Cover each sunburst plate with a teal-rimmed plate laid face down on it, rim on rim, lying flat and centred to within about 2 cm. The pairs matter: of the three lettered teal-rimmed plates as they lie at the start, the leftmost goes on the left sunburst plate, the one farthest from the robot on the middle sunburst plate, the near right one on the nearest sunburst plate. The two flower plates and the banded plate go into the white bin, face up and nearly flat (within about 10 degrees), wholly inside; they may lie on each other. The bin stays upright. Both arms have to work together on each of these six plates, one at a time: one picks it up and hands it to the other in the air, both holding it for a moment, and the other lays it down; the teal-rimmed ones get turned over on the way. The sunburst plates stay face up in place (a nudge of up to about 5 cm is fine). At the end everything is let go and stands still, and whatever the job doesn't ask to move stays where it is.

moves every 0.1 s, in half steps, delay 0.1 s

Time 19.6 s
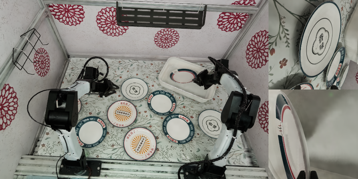C555 R596702407461578549546563437004 L480703390575560527555420524033

R507540489493500492496
R503532490494500496496
R501536490490500495514
R501540490485500493511
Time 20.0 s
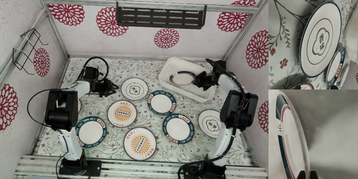C555 R597705407463579549547562437006 L480703390575560527555420524033

R501550490483500491516
R499556488481500489506
R499560486479500489510
R499560486479500489506
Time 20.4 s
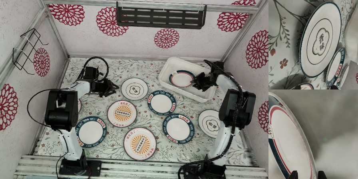C555 R597710408465582546549558434024 L480703390575560528555420523033

R505536482483500491500
R508514475486502495500
R514488467490502497500
R519472459490502499500
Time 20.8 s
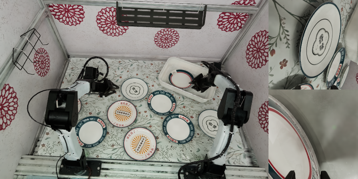C555 R597713408466583544550555433027 L480703390575560528555420523033

R521456456492502501500
R521440456494502500500
R529432450494502500500
R530438446492502499500
